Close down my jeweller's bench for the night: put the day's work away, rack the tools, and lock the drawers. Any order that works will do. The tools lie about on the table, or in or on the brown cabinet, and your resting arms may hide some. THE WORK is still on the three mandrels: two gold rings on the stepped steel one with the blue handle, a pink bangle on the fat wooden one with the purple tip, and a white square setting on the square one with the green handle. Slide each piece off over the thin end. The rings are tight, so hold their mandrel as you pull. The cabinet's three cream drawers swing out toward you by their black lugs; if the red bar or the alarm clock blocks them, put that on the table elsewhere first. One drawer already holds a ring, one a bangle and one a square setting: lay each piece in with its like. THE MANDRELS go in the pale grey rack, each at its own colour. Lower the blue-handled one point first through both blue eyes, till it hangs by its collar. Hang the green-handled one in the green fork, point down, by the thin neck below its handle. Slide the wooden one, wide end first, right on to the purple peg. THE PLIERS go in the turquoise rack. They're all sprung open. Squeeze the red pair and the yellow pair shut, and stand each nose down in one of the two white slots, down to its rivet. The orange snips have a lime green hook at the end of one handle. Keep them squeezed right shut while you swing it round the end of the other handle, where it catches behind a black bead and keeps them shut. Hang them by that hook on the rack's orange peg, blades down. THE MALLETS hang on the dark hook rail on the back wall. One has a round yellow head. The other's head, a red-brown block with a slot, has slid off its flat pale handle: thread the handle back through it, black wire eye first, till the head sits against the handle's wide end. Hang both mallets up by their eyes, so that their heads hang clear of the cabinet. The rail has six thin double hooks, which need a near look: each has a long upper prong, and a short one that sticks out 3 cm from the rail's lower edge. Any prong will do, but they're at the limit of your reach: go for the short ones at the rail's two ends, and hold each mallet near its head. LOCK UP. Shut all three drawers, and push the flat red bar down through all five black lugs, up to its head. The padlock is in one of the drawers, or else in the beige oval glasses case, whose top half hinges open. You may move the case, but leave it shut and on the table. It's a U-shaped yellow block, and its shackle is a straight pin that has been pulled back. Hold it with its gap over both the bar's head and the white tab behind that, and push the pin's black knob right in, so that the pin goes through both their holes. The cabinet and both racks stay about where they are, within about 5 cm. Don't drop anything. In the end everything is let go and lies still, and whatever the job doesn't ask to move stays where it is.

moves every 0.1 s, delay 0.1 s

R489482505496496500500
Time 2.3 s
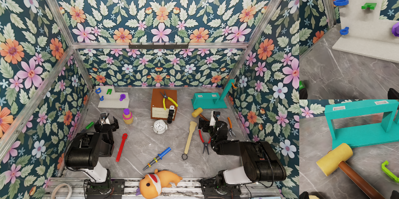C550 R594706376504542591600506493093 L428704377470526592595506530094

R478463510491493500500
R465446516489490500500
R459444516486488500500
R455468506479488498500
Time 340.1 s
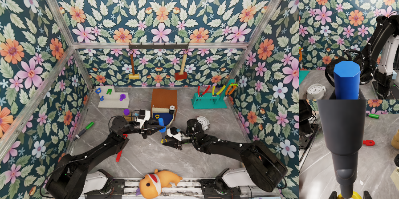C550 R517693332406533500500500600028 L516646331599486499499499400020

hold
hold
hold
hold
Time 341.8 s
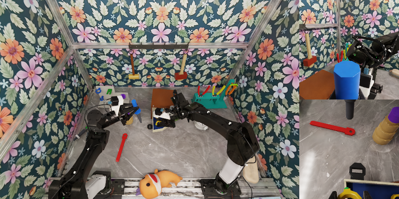C550 R509686358427568496490495599028 L483638355588489546546498411020

R501523513498497479490 L466502522497488502490
R501524510498496480490 L465503523496488502490
R501524505498497484490 L464505525496488502490
R503525499498498488490 L463506527495487502490
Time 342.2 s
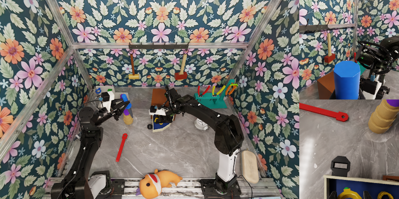C550 R508693366438578495487496599028 L471636362580490559559499419020

R504525495498498490490 L463507527495487501490
R502525494498498493490 L463508528496486501490
R501529493498498494490 L462508529496486501490
R501531493498499495490 L461508529496485501490
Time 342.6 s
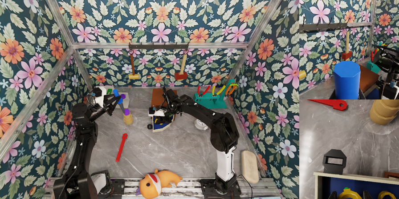C550 R509699366442581494486498599028 L459636371570493571571498429020

R500524494498499496490 L460507528496485501490
R498515495499499497490 L459507528497484501490
R497507496 L459508528497485501490
R498505495 L459509529497484501490
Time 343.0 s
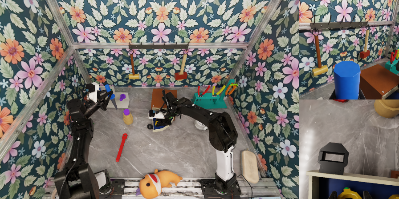C550 R509703366442582494486498599028 L447636379558495581581498442020

R499506493498499497490 L458510529497484501490
R499506493498499497490 L459509528497484501490
R500506493498499497490 L458509528498484501490
R501505495498500497490 L457510528498484501490
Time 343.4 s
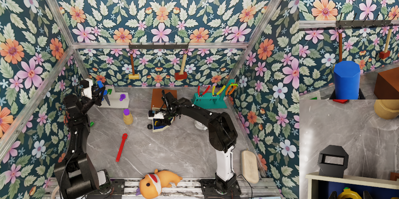C550 R509704365443582494485497599028 L435638388544498590590498456020

R503504496 L457511527498484501490
R502503498 L457511527498484501490
R501501498 L457511526498484501490
L460510525498485501490
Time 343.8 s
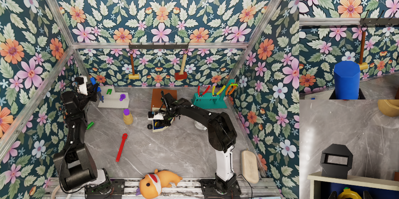C550 R509705364445583493485499599028 L423640397529500596596499471020

L469509518499488500490
L474509515499490500490
L477509513499492501490
L477507514500492501490
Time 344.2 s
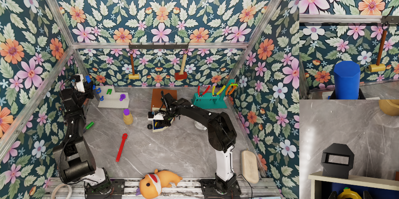C550 R509705364445583492485499599028 L415642402517501598598499483020

L479507513500493501490
L483507510499494500490
L486505509500496501490
L487503508500496501490
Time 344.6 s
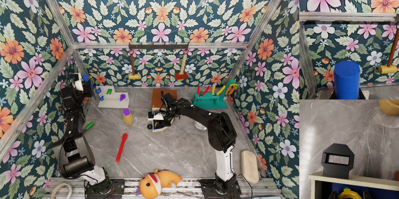C550 R509705364445583492485499599028 L410643405511502599599499489020

L487505508500497501490
L487507507500497500490
L488508507499497500490
L491506506
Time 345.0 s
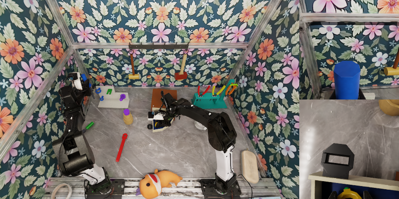C550 R509705364445583492485499599028 L407644406507502600600500493020

L494503504
L496503503
L497505503
L497505503
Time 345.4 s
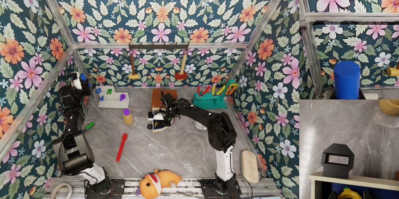C550 R509705364445583492486499599028 L406643407505502600600500495020

L497505503
L498504502
L499502501
hold
L501498500
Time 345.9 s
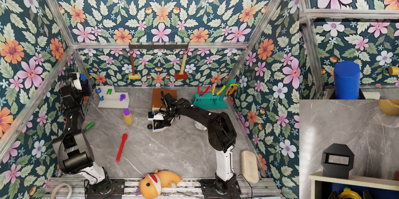C550 R509705364445583492486499599028 L405645408505504600600500495020

L501498500
L501498500
hold
hold
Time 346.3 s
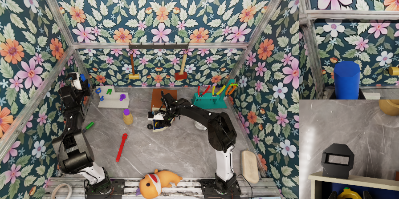C550 R509705364445583492486499599028 L405645408505503600600500495020

hold
hold
hold
R500499500500499501514 L502501515
R500500500500499501512 L503500530
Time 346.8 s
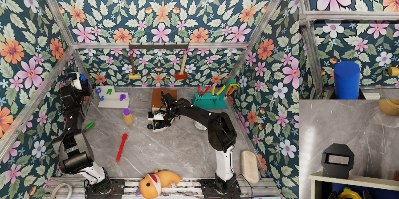C550 R509705364445583492486499599029 L405644408506502600600500494020

R500500500500500501510 L503501530
L506503534
R499498502 L506502535
R499496502 L503500530
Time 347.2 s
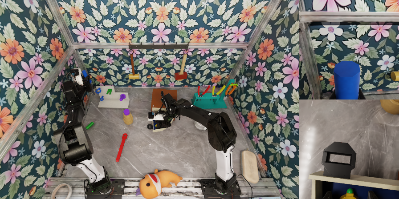C550 R509706364445583492486500599040 L406644419507501600600501493020

R499486502 L503504532
R500476502 L502507535498498499490
R500475502 L501506530498498499490
R500467502 L502509518497498498490
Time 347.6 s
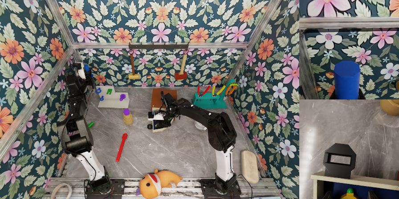C550 R509703364445583492485500599040 L406642430508499600600502492020

R502463500 L502510506496498498490
R502467499 L502512502497498499490
R502475499 L502518501498498499490
R504485497 L502525501498498499490
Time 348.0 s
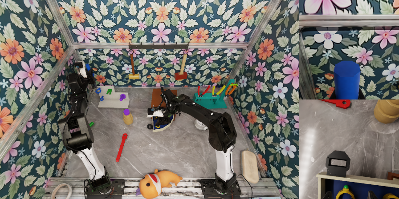C550 R508697365444583492485499599040 L406644431507500600600502493020

R503488498 L502532501497499499490
R502487499 L502536502497499498490
R502487500 L503536502497499499490
R501487501 L502534501
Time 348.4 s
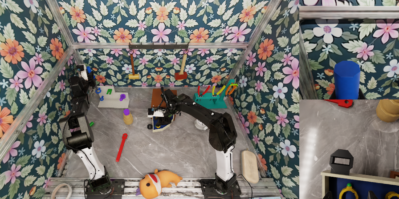C550 R509697364445583491485501599040 L406651431507501600600501493020

R500488502 L501531500
R500493501 L501523499
L502521499
R501503500 L503520499
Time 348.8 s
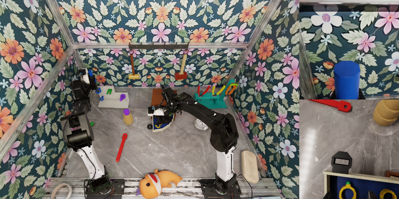C550 R509693364444582493485499599039 L406657431507501600600501493020

R501504500 L503522499
R500503500 L502521500
R500503499 L502521500
R500503500 L501523500498498499490
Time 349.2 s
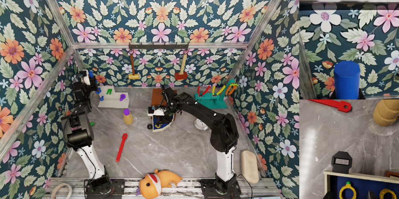C550 R509693364444582493485499599039 L406659431508500600600502492020

R500503500 L501525500497498499490
R500503500 L500528501497498498490
R500503500 L500527501496498498490
R501503500 L500522500497498499490
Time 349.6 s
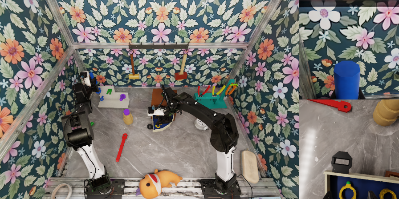C550 R509693364444582493485499599039 L407662431508500600600501492020

R501503500 L501516499497498499490
R500503500 L501517499497498499490
R500503500 L501517500497498499490
R500503500 L501517500497498499490
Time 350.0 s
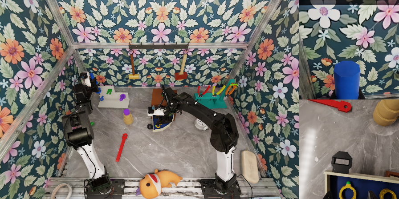C550 R509693364444582493485499599039 L407662431508499600600501492020

R500503500 L501517500497498499490
R500503500 L499516500496497499490
R500503500 L499516500496497498490
R500503500 L499516501495498498490
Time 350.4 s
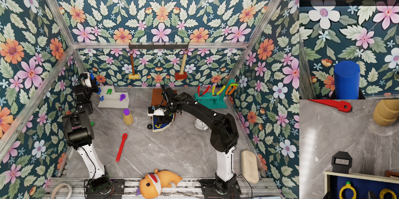C550 R509693364444582493485499599039 L407662431507498600600502493020

R500503500 L498515500495498498490
R500502500 L498515501495498498490
R500502500 L498515501495498498490
R500502500 L498515501495499498490
R500502500 L498515501494499498490
R500502500 L498515501494499498490
R500502500 L498515501494499498490
R500502500 L498510500494499498490
L498505500494499498490
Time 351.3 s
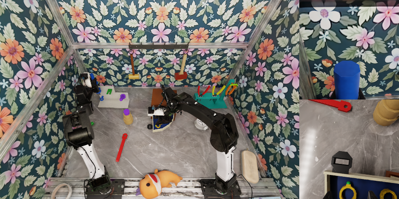C550 R509693364444583492485499599039 L407662431507497600600502493020

L498500499494499498490
L498496499494499498490
L498500499495499498490
L499497498
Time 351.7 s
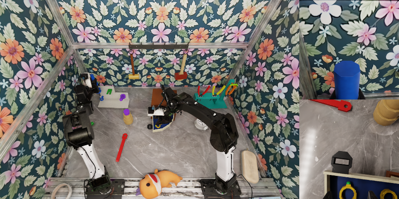C550 R509693364444583492485499599039 L406667431505505600600499495020

L502488498503501501490
L503488498504502502490
L503491498504502502490
L503492499505502501490
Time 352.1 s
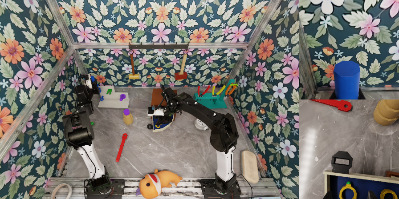C550 R509693364444583492485499599039 L406668431504506600600499496020

L503492499505502501490
L503491499504502501490
L502487499504502501490
L503483499505502501490
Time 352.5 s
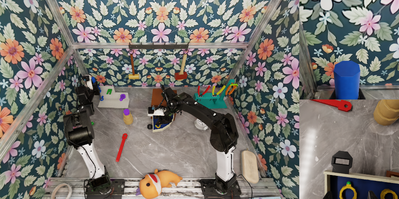C550 R509693364444583492485499599039 L406671431504507600600499496020

L503483499505502501490
L503483499505502501490
L503483499505502501490
L503483499505502501490
L503484499504502501490
L502486499503502501490
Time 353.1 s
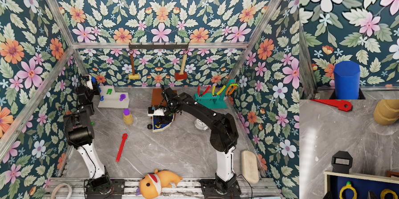C550 R509693364444583492485499599039 L406670431504505600600500496020

L502488499503502501490
L502489499
L500489499
L500491499
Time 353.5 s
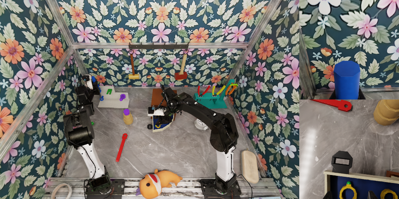C550 R509693364444583492485499599039 L407669431506504600600500494020

L499492499
L499492499
L498492499
L498493499
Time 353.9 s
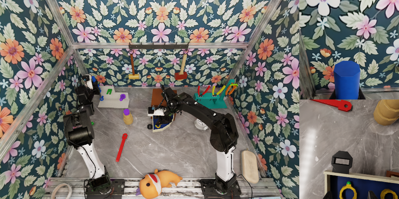C550 R509693364444583492485499599039 L407668431506503600600500494020

L499496500
hold
hold
hold
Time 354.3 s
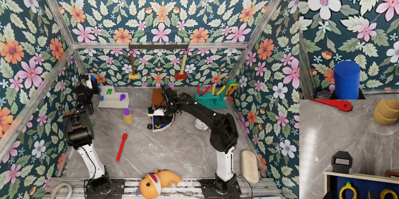C550 R509693364444583492485499599039 L407666431506502600600501494020

hold
L501501502
L502501503
L502502502
L502504502
L502506501
L502506501
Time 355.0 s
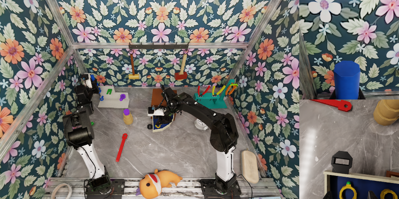C550 R509693364444583492485499599039 L407666431506502600600501494020

L502506501
L501506501
L501506501
L500505501
L500505501
L500505501
L500505501
L500505501
L500505501
L500505501
L500505501
L500505500
L500504500
L500508500
L500512500
L500516500
L500520500
L500521500
L500520499
L501514499
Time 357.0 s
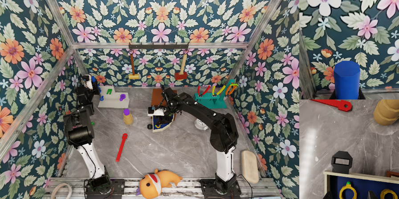C550 R509693364444583492485499599039 L407670431506503600600500494020

L501512498
L501514499
L500516499
L500519499
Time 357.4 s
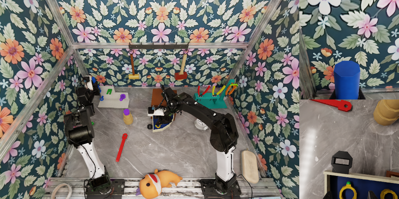C550 R509693364444583492485499599039 L407671431506501600600501494020

L500522499
L500524499
L500523500
L500522500
